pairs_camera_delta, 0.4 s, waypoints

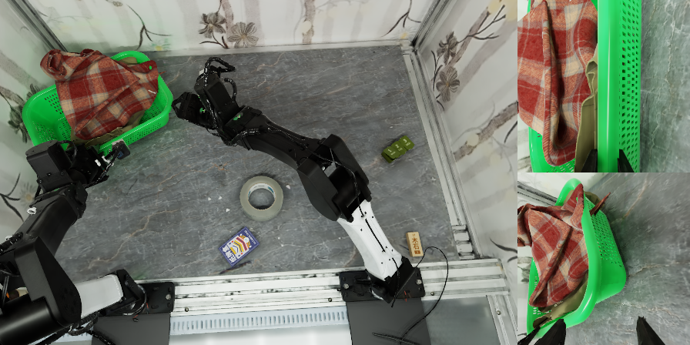R -199 -173 867, -72 -26 65, 63 16 76, 56. L -422 -56 846, -6 -50 86, 37 79 49, 17. Camera 865, -1 -36 -93

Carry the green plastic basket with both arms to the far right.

R: rotation rx=+0.1 ry=-0.1 rz=+0.0 grip=+1 | L: position x=+10 y=+15 z=-7 rotation rx=+0.7 ry=+0.1 rz=+0.2 grip=-17
